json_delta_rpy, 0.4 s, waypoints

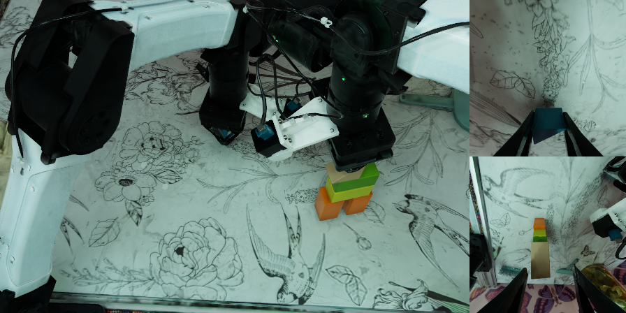R 213 -109 174, 13 -10 -99, 95 29 10, 64. L 328 49 34, -5 1 -100, -98 21 5, 42. Camera -133 16 689, 53 3 -85, 5 -100 0

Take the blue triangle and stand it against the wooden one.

{"right": {"position": {"x": 28.7, "y": 86.9, "z": 32.7}, "rotation": {"roll": 2.0, "pitch": -39.8, "yaw": 7.5}, "grip": 0.53}, "left": {"position": {"x": -14.6, "y": -7.9, "z": 42.7}, "rotation": {"roll": 5.6, "pitch": 13.8, "yaw": 36.1}, "grip": 0.31}}
